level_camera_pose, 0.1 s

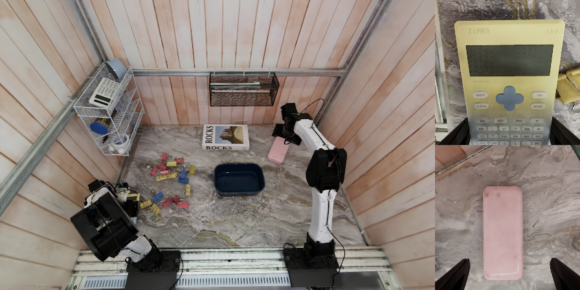R 362 751 659, 23 89 40, 88 -1 -48, 88. L -404 858 302, 0 99 15, 99 -2 11, 80. Camera 883, 0 78 63, 100 0 0
R591688415523589540588499452088 L399714326500599515599498511080

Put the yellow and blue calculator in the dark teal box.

L402699329499598517599499511039
